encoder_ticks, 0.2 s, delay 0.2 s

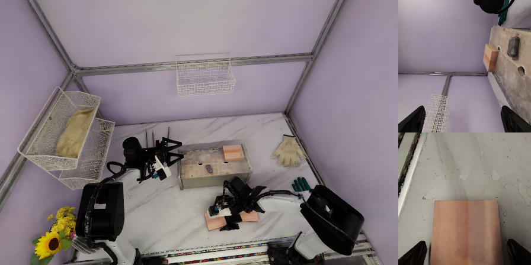R joints 40 93 37 -13 -34 -54, 162 -32 22, -14 62 -77, 98 20 -2, 91. L joints -4 105 56 51 83 87, 375 113 242, 6 -100 0, -2 0 -100, 80. Camera -50 55 882, 63 -4 -78, -8 -100 -2
2505,3101,2471,1903,1665,1439,91,2002,3240,2685,2628,2990,3034,80

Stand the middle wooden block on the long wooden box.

2505,3101,2469,1905,1665,1439,31,2002,3240,2685,2628,2990,3034,80
